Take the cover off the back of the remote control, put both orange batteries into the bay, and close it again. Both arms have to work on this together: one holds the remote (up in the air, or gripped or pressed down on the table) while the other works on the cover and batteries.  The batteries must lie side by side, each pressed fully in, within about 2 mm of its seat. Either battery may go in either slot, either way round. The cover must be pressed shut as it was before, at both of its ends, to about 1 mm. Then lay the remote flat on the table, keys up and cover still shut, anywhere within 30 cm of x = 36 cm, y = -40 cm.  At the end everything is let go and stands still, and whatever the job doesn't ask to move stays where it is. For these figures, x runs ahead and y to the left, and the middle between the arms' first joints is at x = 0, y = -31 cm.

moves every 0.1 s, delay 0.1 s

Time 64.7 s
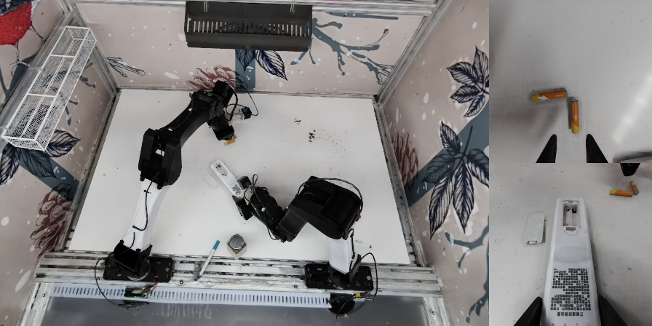C561 R499736350446550568579500562049 L488726404524596516540505409027

R521536484490499485490 L506496502501501496500
R521536484490499485490 L504497502
R521536484490499485490 L502497502
R521536484490499485490 L501498501
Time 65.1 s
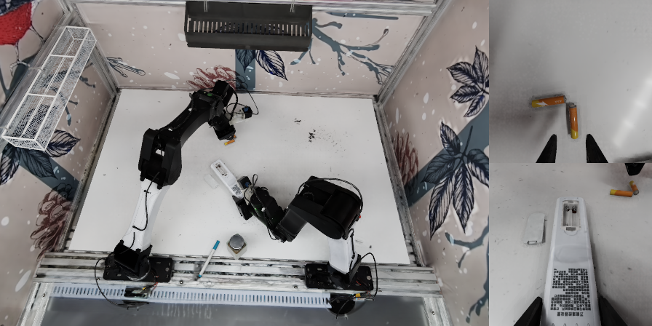C561 R499736350446550568579500562049 L490725404527595516539504408027

R521536484490499485490 L501498501
R521536484490499485490 L501498501
R521536484490499485490 L500498501
R521536484490499485490
R521536484490499485490 L501498500
R521536484490499485490 L500498501
R521536484490499485490 L500498501
R521536484490499485490 L500498501
R521536484490499485490 L500498501
R521536484490499485490 L500498501
R521536484490499485490 L501498501
R521536484490499485490 L500501501500498500500
R521536484490499485490 L500504502499496500500
R521536484490499485490 L500504502499497500500
R521536484490499485490 L500507502498495500500
R521536484490499485490 L500509502498494500500
